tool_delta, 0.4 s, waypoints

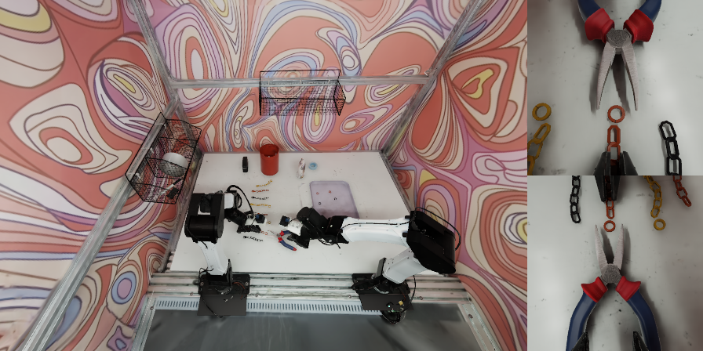R 84 821 329, -57 79 21, 33 -1 94, 30. L -58 866 376, 68 71 -19, -26 0 -97, 8. Camera 880, -3 78 63, 100 4 0

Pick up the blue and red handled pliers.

R512476499486496521511 L500500500500500500497
